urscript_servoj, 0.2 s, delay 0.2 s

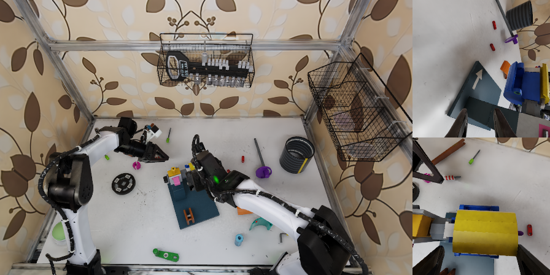R joints 46 85 61 -22 14 17, 312 -39 178, 64 32 -70, 41 -91 -4, 82. L joints -7 120 90 -50 55 7, 405 115 125, 0 -83 -56, -34 -53 78, 28. Camera -112 -78 901, 63 3 -78, 2 -100 -2
servoj([0.7949, 1.4813, 1.0679, -0.3917, 0.2427, 0.2956]) # right
rq_move(26) # right
servoj([-0.1189, 2.0863, 1.5689, -0.8649, 0.9664, 0.1290]) # left
rq_move(177) # left

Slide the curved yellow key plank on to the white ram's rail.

servoj([0.8428, 1.5110, 1.0992, -0.3854, 0.2591, 0.3440]) # right
rq_move(27) # right
rq_move(178) # left
